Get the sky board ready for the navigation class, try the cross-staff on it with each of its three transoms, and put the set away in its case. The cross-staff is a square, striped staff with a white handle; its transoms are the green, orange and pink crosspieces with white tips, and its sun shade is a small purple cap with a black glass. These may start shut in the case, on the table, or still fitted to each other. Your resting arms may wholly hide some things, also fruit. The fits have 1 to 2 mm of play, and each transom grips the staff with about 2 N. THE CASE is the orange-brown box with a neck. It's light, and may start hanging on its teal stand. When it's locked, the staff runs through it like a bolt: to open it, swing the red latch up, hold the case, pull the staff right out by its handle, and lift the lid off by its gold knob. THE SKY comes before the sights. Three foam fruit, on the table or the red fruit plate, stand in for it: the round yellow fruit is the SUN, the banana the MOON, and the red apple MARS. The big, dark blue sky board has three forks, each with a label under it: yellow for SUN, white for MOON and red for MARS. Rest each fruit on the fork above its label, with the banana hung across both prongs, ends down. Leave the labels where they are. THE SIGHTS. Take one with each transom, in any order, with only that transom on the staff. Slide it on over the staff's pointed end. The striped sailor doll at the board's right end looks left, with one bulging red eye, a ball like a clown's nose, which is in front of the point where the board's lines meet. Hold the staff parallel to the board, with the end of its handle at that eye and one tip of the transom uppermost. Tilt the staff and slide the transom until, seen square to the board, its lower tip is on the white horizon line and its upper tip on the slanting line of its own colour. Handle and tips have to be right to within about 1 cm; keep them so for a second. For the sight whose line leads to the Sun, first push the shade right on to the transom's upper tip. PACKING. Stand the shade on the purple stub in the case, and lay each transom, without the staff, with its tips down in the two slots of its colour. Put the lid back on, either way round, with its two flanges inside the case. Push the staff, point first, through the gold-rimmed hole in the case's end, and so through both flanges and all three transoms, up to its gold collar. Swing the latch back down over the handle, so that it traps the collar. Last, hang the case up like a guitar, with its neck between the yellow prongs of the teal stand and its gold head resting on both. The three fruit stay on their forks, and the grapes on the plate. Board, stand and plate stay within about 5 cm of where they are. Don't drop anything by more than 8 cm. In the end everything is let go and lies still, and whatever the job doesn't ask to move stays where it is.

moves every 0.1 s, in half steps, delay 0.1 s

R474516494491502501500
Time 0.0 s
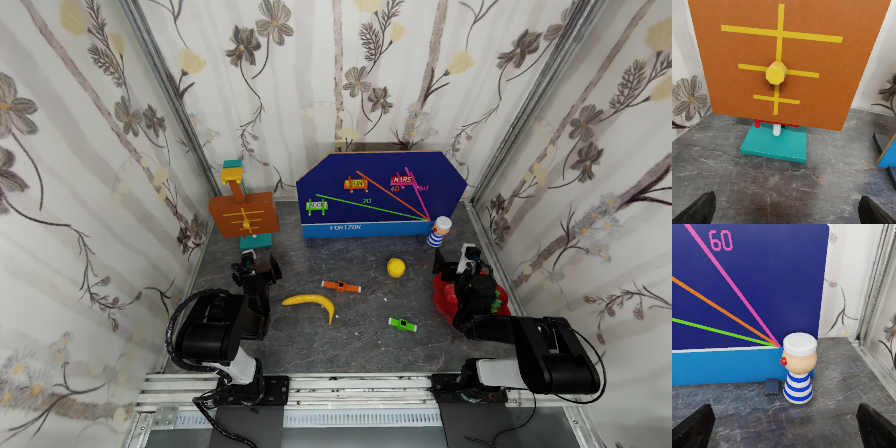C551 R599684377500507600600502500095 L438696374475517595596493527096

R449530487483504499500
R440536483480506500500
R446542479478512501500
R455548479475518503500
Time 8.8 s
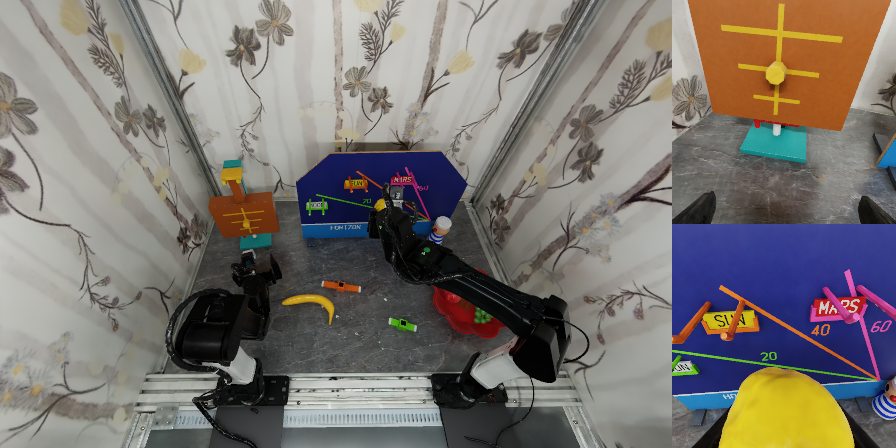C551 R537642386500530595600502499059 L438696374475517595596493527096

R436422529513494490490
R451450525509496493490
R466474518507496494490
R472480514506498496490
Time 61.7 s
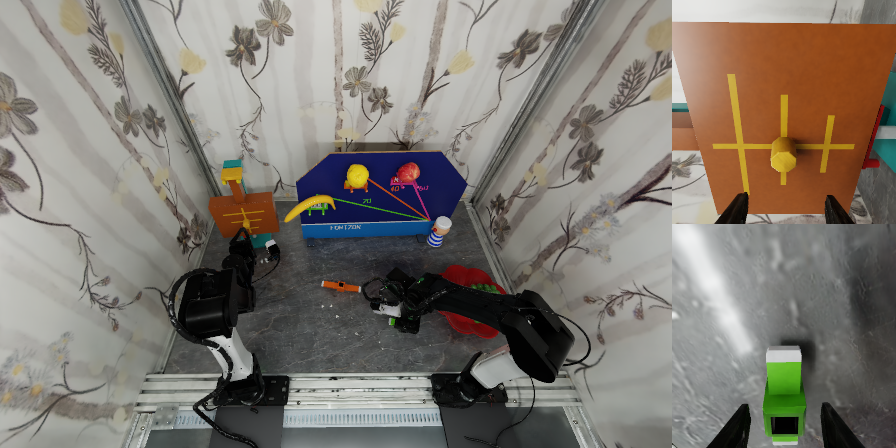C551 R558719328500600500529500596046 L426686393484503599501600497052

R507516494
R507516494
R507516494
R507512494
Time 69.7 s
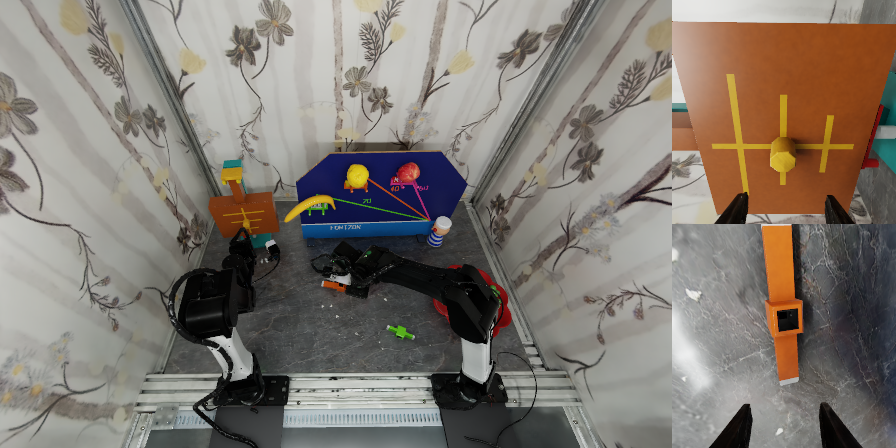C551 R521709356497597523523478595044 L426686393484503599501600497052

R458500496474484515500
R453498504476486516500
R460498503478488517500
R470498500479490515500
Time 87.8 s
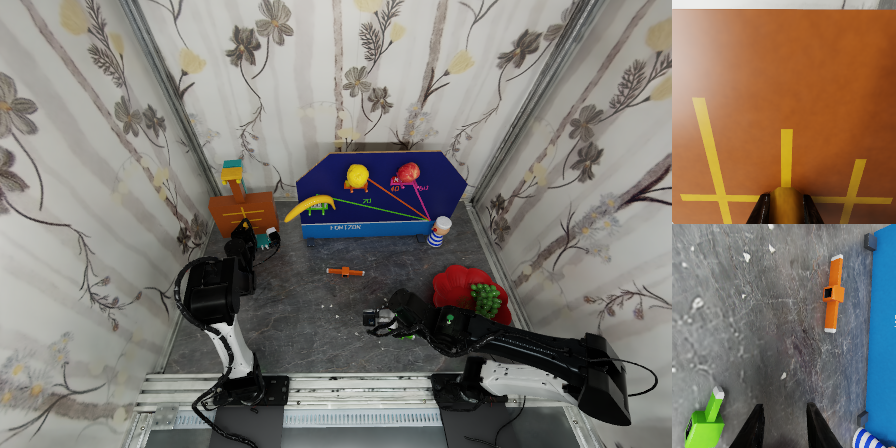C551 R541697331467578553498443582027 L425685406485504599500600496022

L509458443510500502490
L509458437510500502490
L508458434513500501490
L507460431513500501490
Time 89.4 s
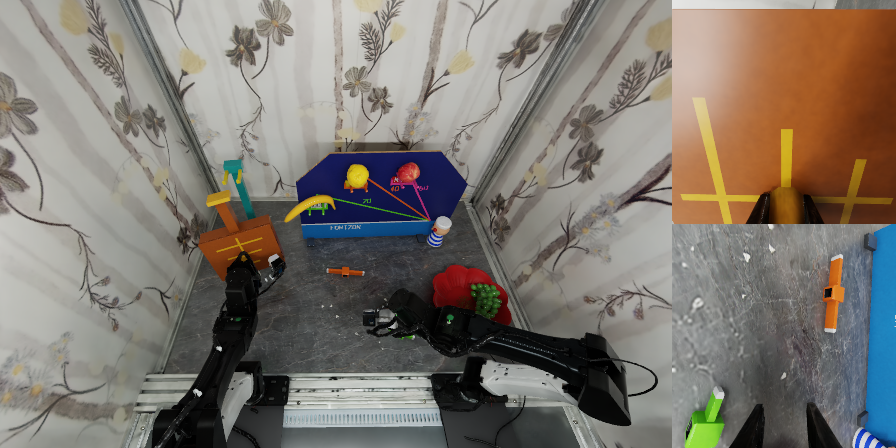C551 R541697331467578553498443582027 L437675363473528592521595477022

L510480428478454460490
L507494427475450461490
L504502428472450462490
L503502430474448463490
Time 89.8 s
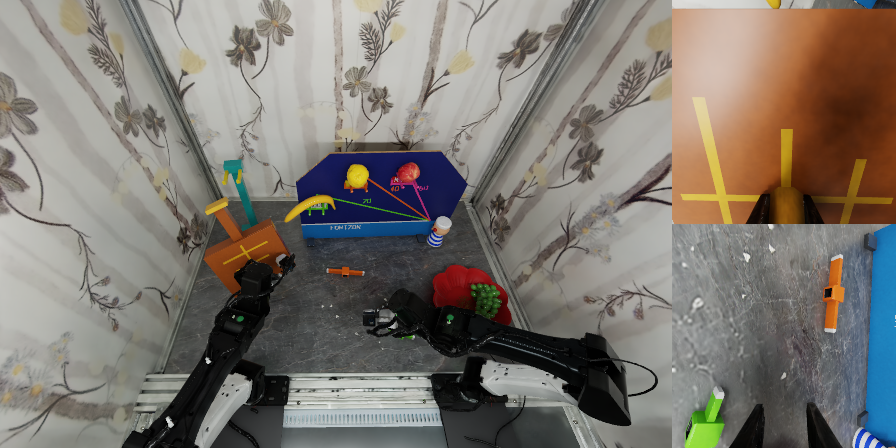C551 R541697331467578553498443582027 L444674354468547582540585467022

L503504432476446464490
L504504432478446465490
L504508434477448467490
L504510439477448467490
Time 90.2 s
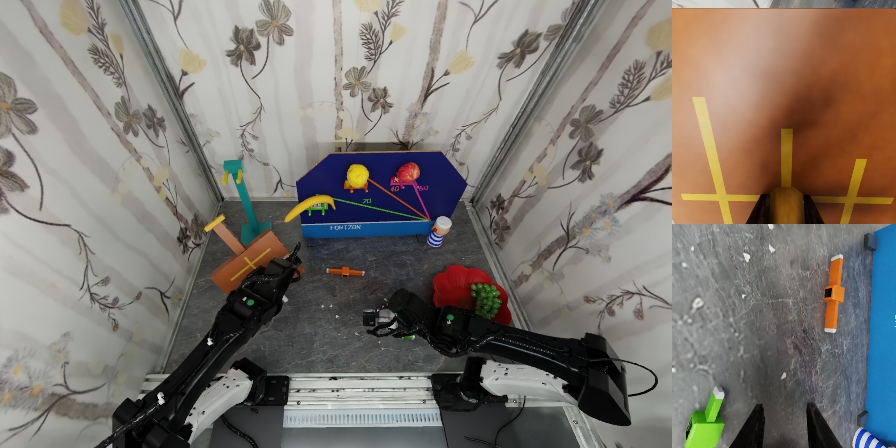C551 R541697331467578553498443582027 L450676348465564568558572462022

L509514443476450468490
L516518446475454466490
L522524448473456465490
L524526449473458465490
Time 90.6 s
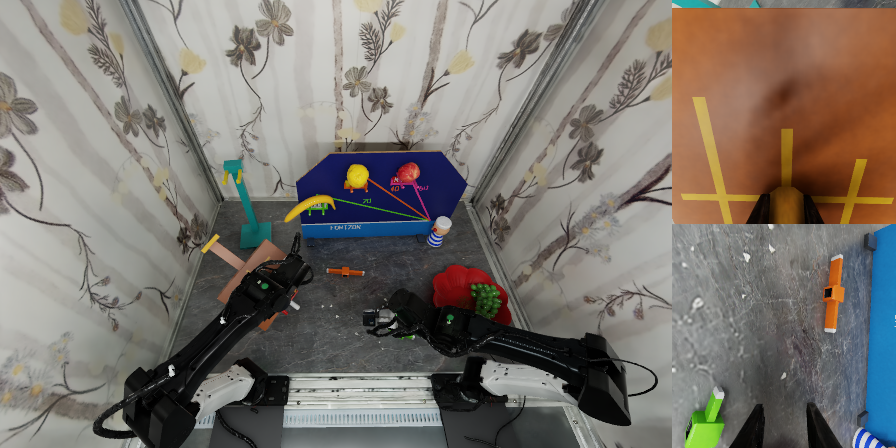C551 R541697331467578553498443582027 L455681341465580549578554468022

L528530455471460466490
L530534459469460465490
L534538465468462467490
L535542469468462467490
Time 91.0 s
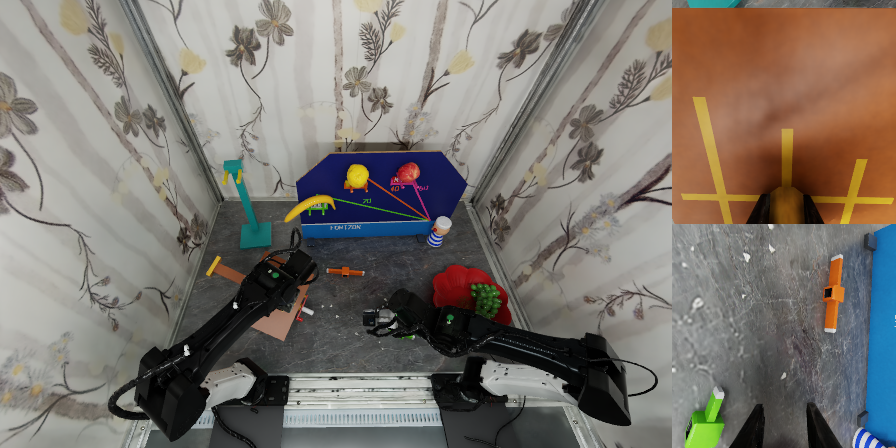C551 R541697331467578553498443582027 L461688337474591531590535475022

L533548477468462467490
L534552486469462465490
L536554496471464466490
L533554499476470470490
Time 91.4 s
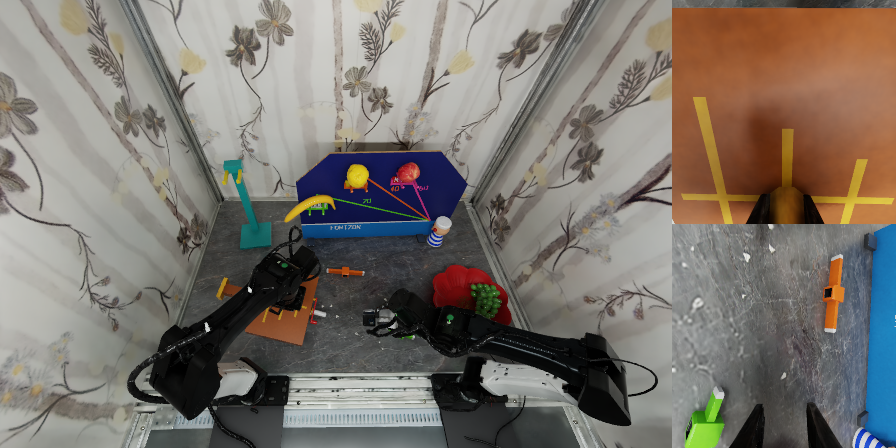C551 R541697331467578553498443582027 L467697336486598514598516487022

L528548496478476475490
L517536490481482483490
L508532486483486489490
L501528483485488494490
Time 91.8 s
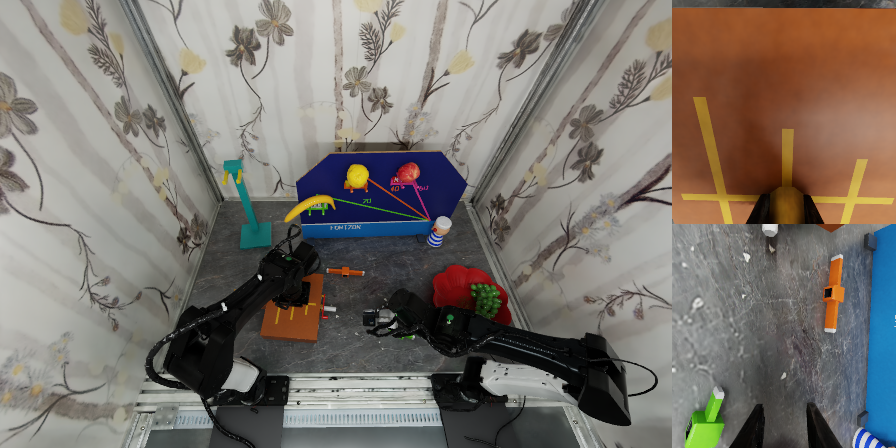C551 R541697331467578553498443582027 L472703339497600507600504495022

L497528481486490496490
L493526480486490498490
L493524480487490499490
L491522481487490499490
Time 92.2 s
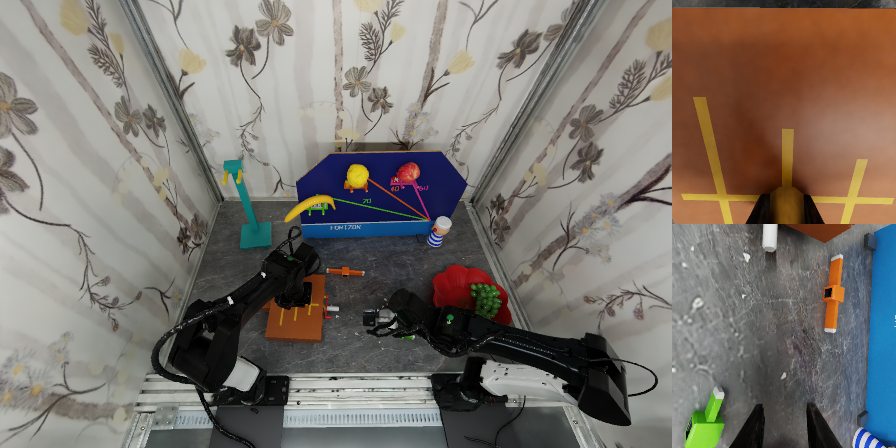C551 R541697331467578553498443582027 L474706339499600505600501497022

L491520479487492499490
L489520480487492501490
L490514478488492502490
L488510478488494502490
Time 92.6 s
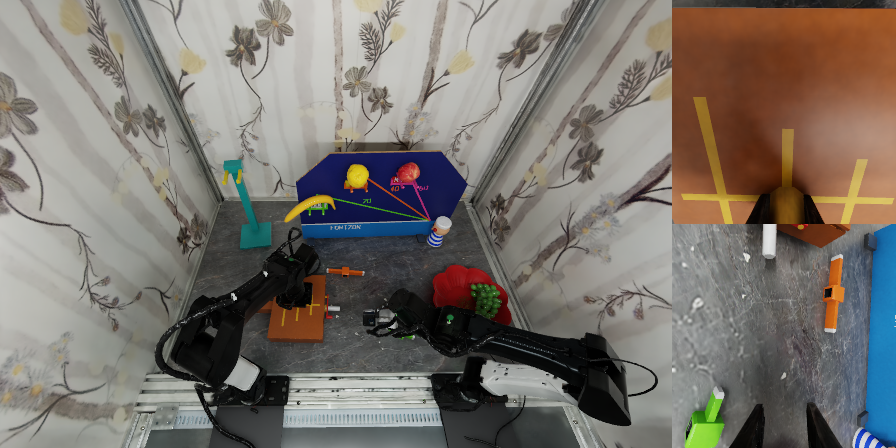C551 R541697331467578553498443582027 L474709340501600504600499498022

L487506475488494502490
L485504474488494504490
L485504474488494504490
L485504474488494504490
L485504474488494504490
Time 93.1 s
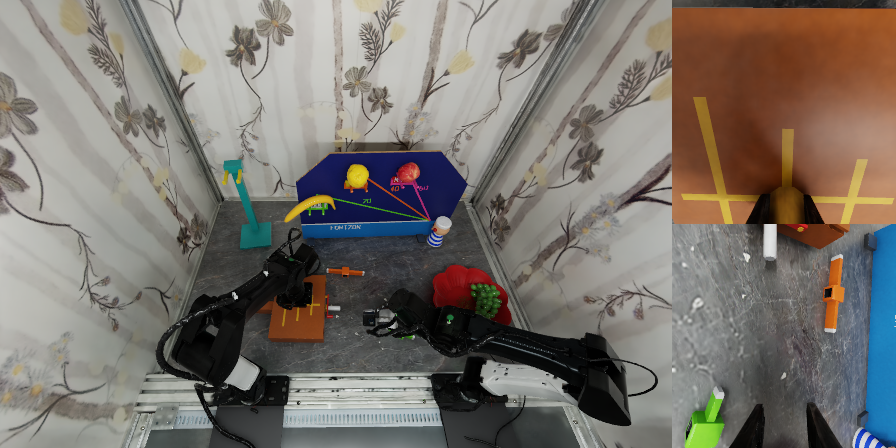C551 R541697331467578553498443582027 L474709340502600504600498499022

L488504478490496504490
L492502484492498503490
L497500492
hold
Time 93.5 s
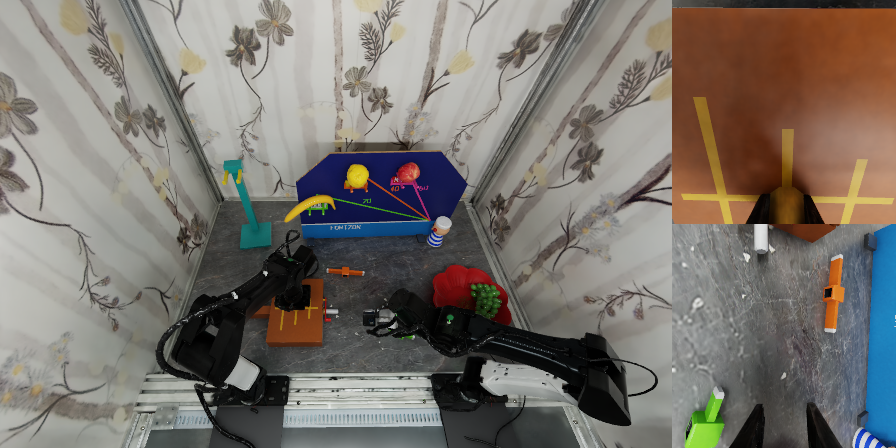C551 R541697331467578553498443582027 L473710337500600499600500501022

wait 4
L499504502
L500510500
L500510500
L500516500
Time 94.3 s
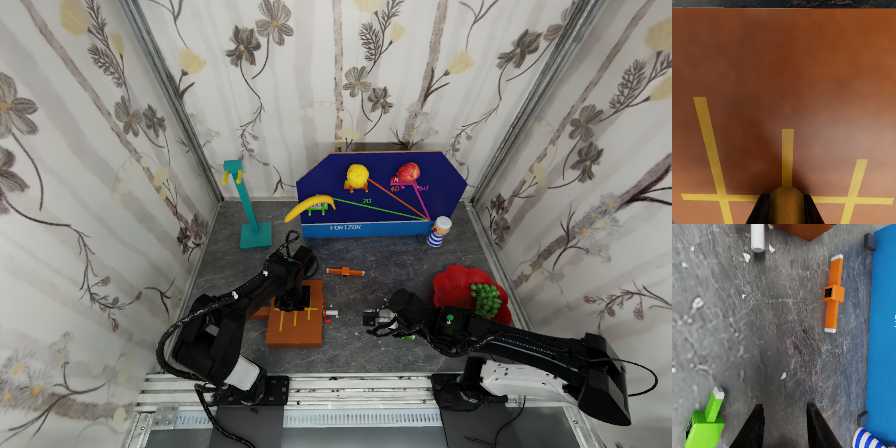C551 R541697331467578553498443582027 L472711336500600498600500501022

L499518502
L501518503503500497490
L500500500500500500490
L500500500
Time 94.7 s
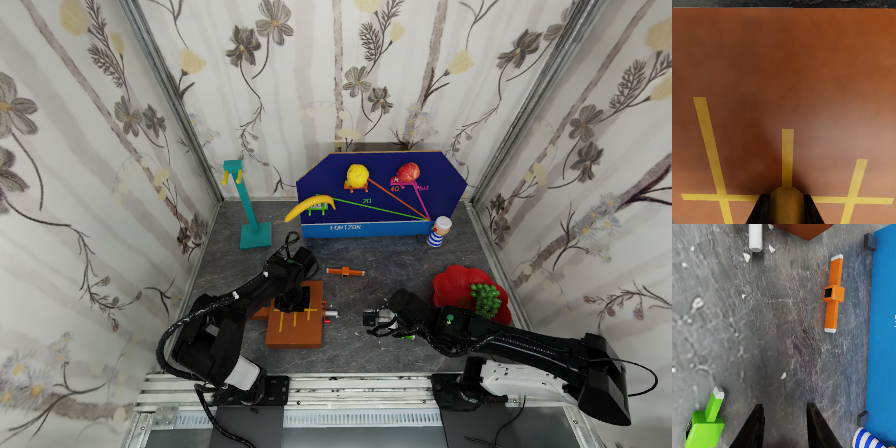C551 R541697331467578553498443582027 L472711336500600499600500501022

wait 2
L500500500500500500516
L500500500500500500516
L500500500500500500514
hold
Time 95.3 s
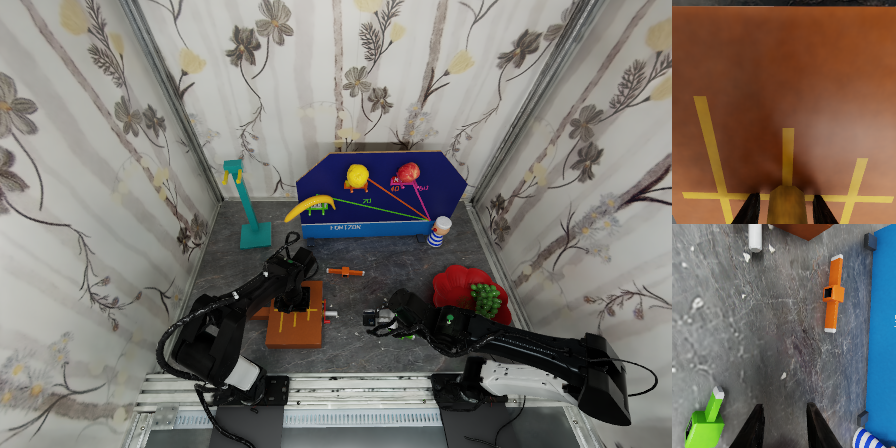C551 R541697331467578553498443582027 L472711336500600498600500501036

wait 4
L499468502500498500500
L497438501500494500500
L492428503499480502500
L482436501499468502500
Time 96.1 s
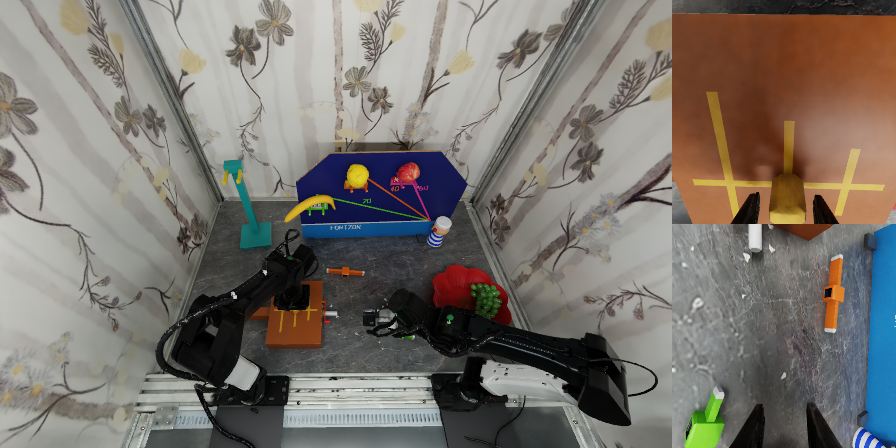C551 R541697331467578553498443582027 L472706338499600499600501504036

L473452491498458506493
L470460488495454507493
L471464492497450507488
L470466498499448508492
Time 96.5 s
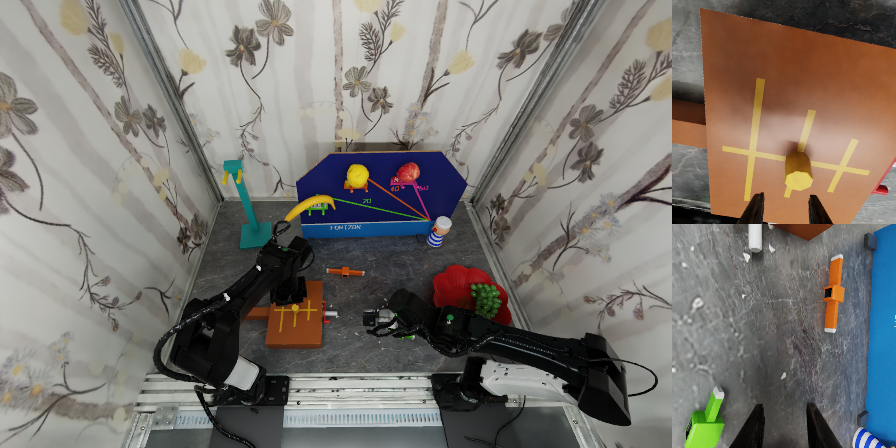C551 R541697331467578553498443582027 L469701337498600496598503522028

L468472498499448508488
L468478498498448510492
L468484498498448510489
L468490498498448510493
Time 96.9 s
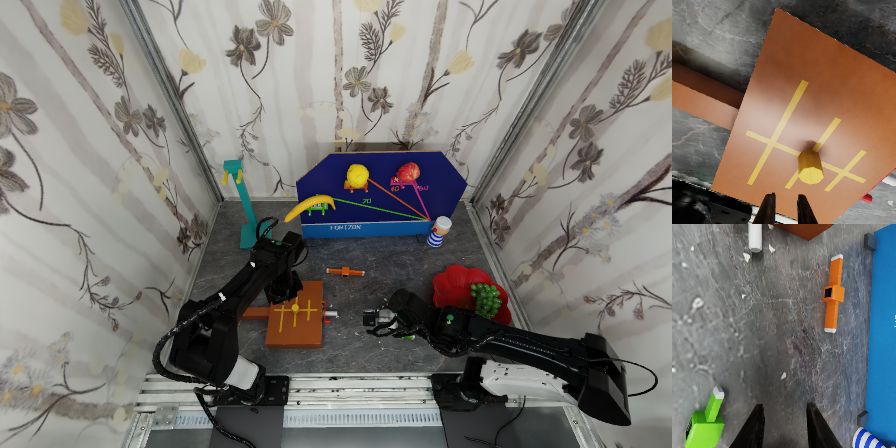C551 R541697331467578553498443582027 L465697338497600493587506549012

L468498498497448512495
L468504499497448512500
L470510500497450512494
L472512499498456510500
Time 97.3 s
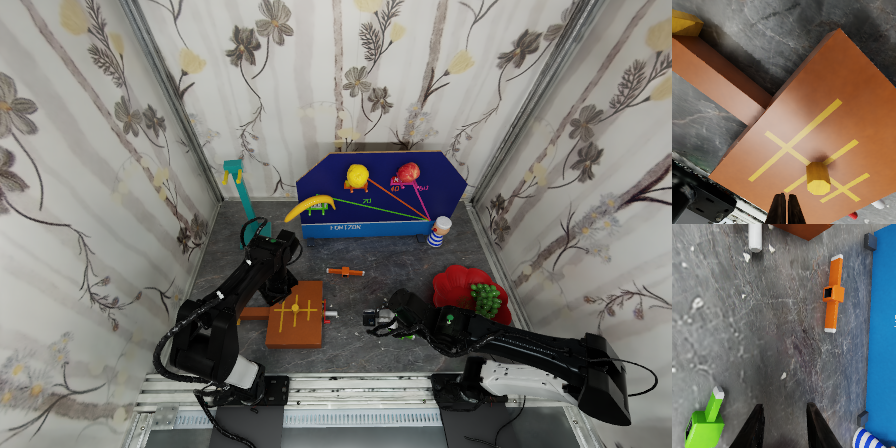C551 R541697331467578553498443582027 L462698338496600491574509567002

L477512499498462510500
L479514498496468509500
L480518496496470509500
L480520496496472509500
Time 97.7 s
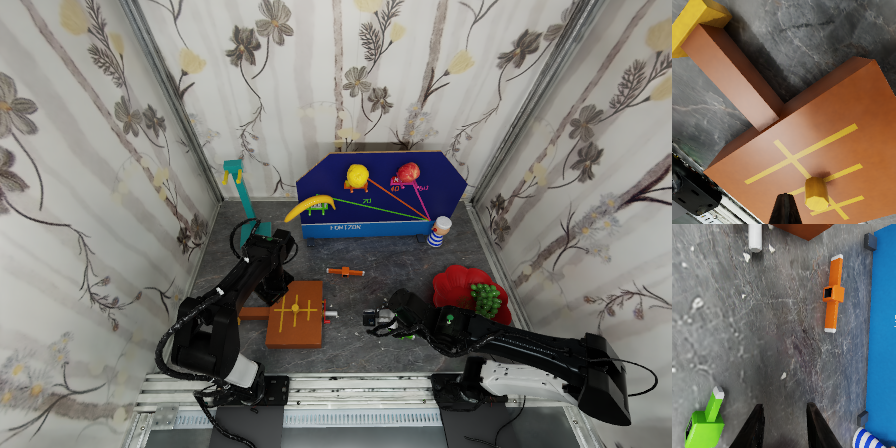C551 R541697331467578553498443582027 L459699338495599489560511579000

L480518496497474507500
L484514496497482507500
L489512495498488506500
L492510494500494506500
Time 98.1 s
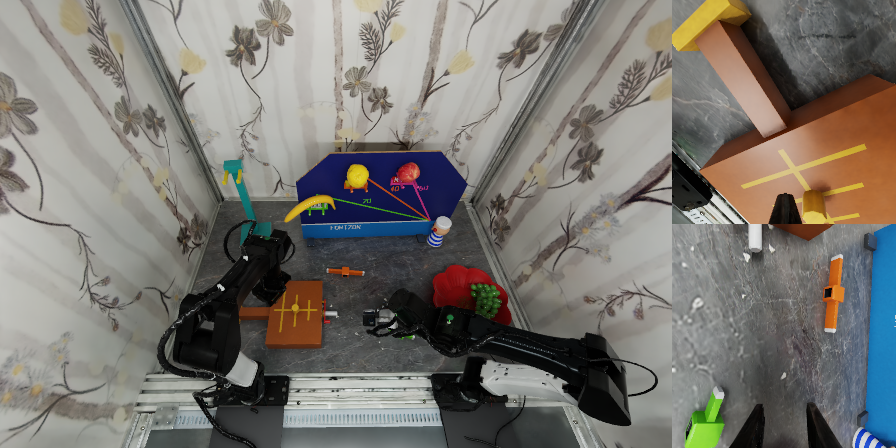C551 R541697331467578553498443582027 L457700339495599488549513586000

L492508494
L492508494
L493506495
L493506495
